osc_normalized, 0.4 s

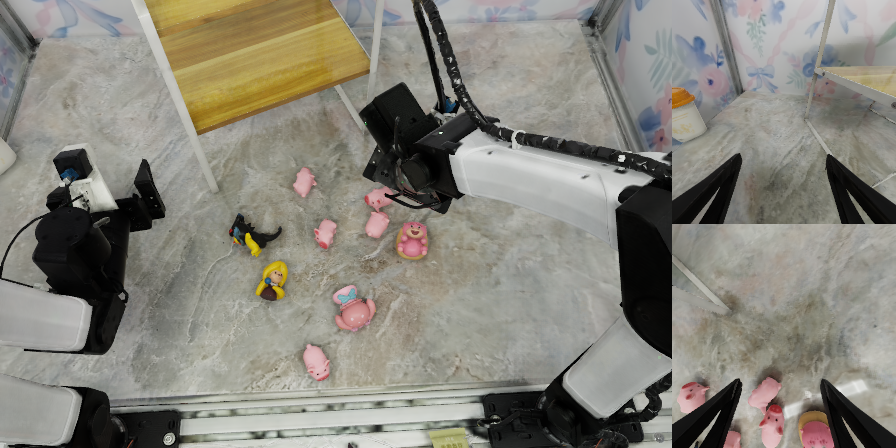R 353 -136 63, 48 -7 -87, -44 -88 -17, 82. L 355 304 109, 98 12 -16, 13 -99 0, 92. Camera -41 -4 701, 45 -2 -89, -5 -100 0

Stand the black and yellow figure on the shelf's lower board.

[-0.055, 0.292, 0.081, 0.145, 0.172, -0.050, -0.77, 0.000, 0.000, 0.000, 0.000, 0.000, 0.000, -1.00]
